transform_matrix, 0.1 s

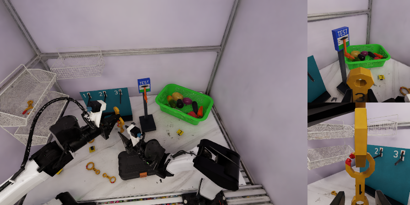R 256 50 251, 70 69 18, 70 -71 0, 38. L 260 66 362, 70 -70 -12, -71 -71 0, 15. Camera -126 -65 822, 69 -5 -72, -8 -100 -1
right matrix: -0.128 0.700 0.703 0.256 -0.123 -0.714 0.689 0.050 0.984 0.002 0.177 0.251; gripper: 0.038
left matrix: 0.081 -0.709 0.701 0.260 -0.084 -0.705 -0.704 0.066 0.993 -0.002 -0.117 0.362; gripper: 0.015

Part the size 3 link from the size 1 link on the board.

right matrix: -0.128 0.704 0.698 0.260 -0.136 -0.710 0.691 0.054 0.982 -0.007 0.187 0.259
left gripper: 0.000
